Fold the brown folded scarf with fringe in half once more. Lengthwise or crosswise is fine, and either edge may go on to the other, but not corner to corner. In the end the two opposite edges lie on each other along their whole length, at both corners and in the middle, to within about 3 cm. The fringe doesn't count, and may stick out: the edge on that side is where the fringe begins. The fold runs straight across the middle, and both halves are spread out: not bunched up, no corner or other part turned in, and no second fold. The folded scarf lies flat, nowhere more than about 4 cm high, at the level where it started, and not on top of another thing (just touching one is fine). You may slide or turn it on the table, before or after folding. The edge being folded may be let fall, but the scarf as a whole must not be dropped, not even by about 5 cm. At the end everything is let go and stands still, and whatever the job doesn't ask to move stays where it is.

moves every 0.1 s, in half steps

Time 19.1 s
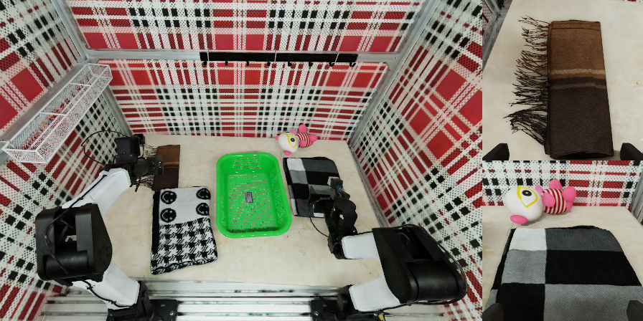C550 R589675362508525597600497493087 L421665382490571570599501514083

L512506475502496499507
L507524480
L508520482
L508510486500496500500
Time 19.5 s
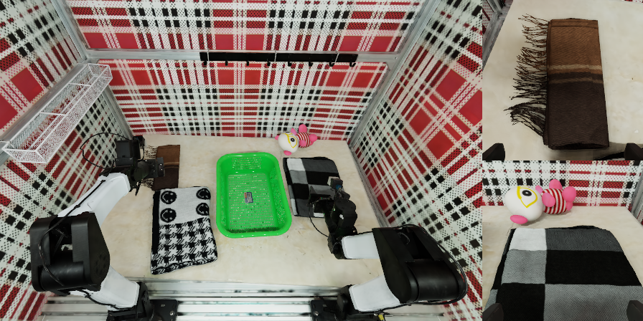C550 R589675362508525597600497493087 L422664379490570570599500514087

L510508485
L509510484500496500500
L507514487
L504518491
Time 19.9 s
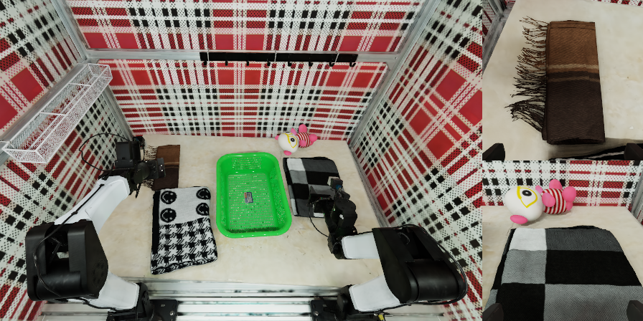C550 R589675362508525597600497493087 L423663377489569572599500515087

L503520496
L502522499
L502520499
L502520499
